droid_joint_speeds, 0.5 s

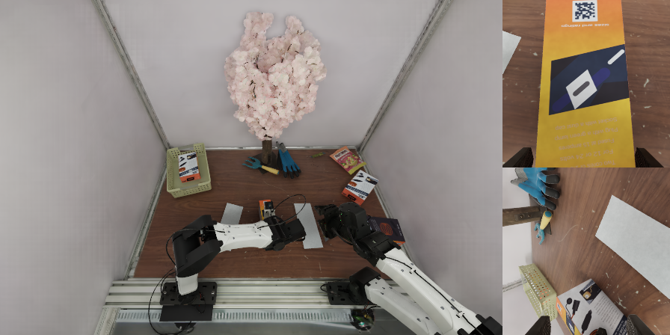R joints 25 43 30 -26 1 91, 245 -191 153, 70 32 -64, -59 -25 -77, 59. L joints -69 105 69 -43 -37 -69, 229 6 79, 61 8 -79, 10 -100 -3, 77. Camera -120 59 887, 64 2 -77, 0 -100 -2

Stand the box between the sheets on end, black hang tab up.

[0.00, 0.00, 0.00, 0.00, 0.00, 0.00, 0.35, 0.00, 0.00, 0.00, 0.00, 0.00, -0.01, 0.49]
